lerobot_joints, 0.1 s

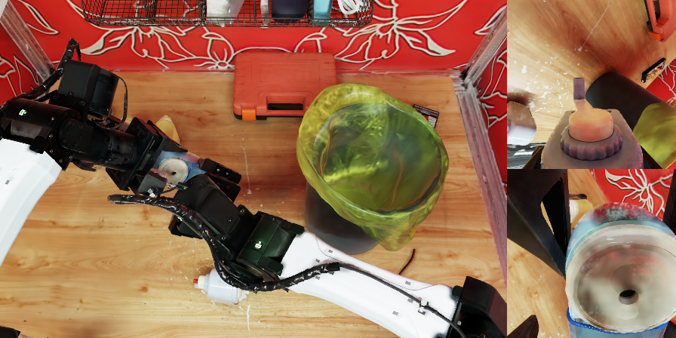R joints 62 100 78 -14 23 -23, 300 100 226, 71 47 -53, 71 -47 53, 84. L joints -15 93 93 -68 29 -66, 327 137 250, 20 -56 -81, 66 -53 53, 58. Camera 12 -24 838, 46 3 -89, 2 -100 -2
{"right_j1.pos": 61.8, "right_j2.pos": 99.9, "right_j3.pos": 78.3, "right_j4.pos": -14.4, "right_j5.pos": 23.5, "right_j6.pos": -23.0, "right_grip.pos": 90, "left_j1.pos": -14.5, "left_j2.pos": 92.6, "left_j3.pos": 92.7, "left_j4.pos": -68.3, "left_j5.pos": 28.8, "left_j6.pos": -65.8, "left_grip.pos": 63}

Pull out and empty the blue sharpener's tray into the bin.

{"right_j1.pos": 61.9, "right_j2.pos": 98.7, "right_j3.pos": 78.1, "right_j4.pos": -13.6, "right_j5.pos": 24.6, "right_j6.pos": -22.9, "right_grip.pos": 90, "left_j1.pos": -14.1, "left_j2.pos": 92.5, "left_j3.pos": 92.6, "left_j4.pos": -68.7, "left_j5.pos": 28.3, "left_j6.pos": -65.9, "left_grip.pos": 18}
